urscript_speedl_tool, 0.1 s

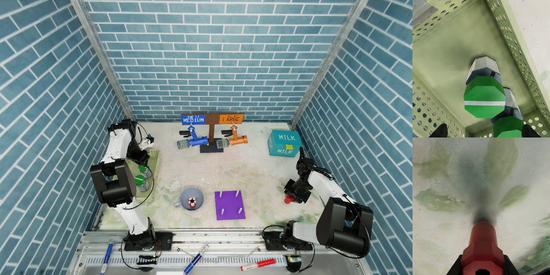R 421 826 309, 0 100 -2, 73 -1 -68, 36. L -328 739 456, 0 100 1, 86 0 -51, 68. Camera 883, 1 77 64, 100 -1 0

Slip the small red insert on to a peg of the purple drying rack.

speedl(in_tool([-0.003, -0.119, -0.086, 0.03, 0.05, 0.16]), a=5) # right
rq_move(255) # right
speedl(in_tool([0.000, 0.000, 0.000, 0.00, 0.00, 0.00]), a=5) # left
rq_move(73) # left
